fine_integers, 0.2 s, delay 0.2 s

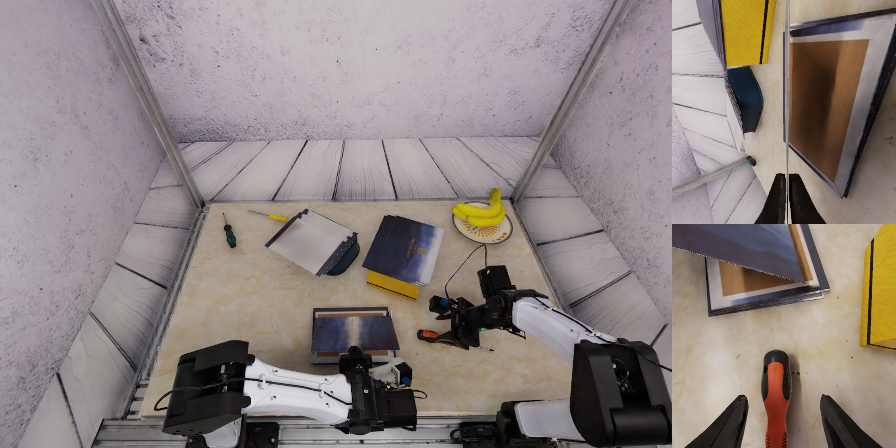R 237 -193 60, 15 60 -78, 98 -21 2, 55. L 159 30 110, 84 1 -54, -54 -2 -84, 1. Camera -130 58 880, 66 1 -75, 0 -100 -2
23659,-19279,5957,-20475,-16684,-7311,5454,15854,3014,10996,-16352,16017,-8832,146

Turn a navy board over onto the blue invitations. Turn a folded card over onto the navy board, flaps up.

23813,-17001,2570,-20427,-16715,-6966,5570,16695,2722,7573,-16441,16080,-9181,0
